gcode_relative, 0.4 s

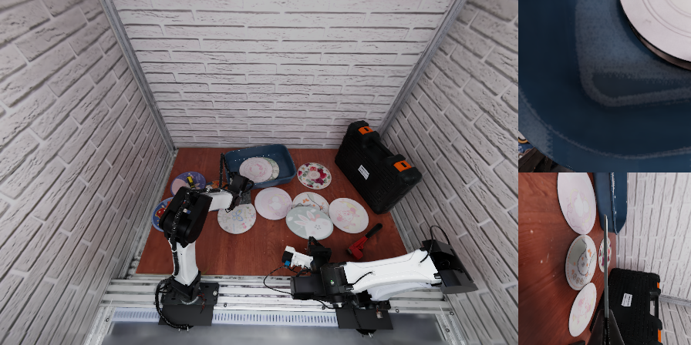R 151 -127 163, 94 4 -35, 35 -2 94, 2. L 416 175 16, 57 6 -82, 11 -99 1, 90. Camera -127 59 886, 63 1 -78, 2 -100 1

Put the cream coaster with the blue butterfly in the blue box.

T1 G91 G1 X30.6 Y14.4 Z10.8 A-0.2 B-1.3 C5.7 S0.0
T2 G91 G1 X-22.0 Y17.8 Z1.5 A1.2 B-0.8 C10.0 S89.8
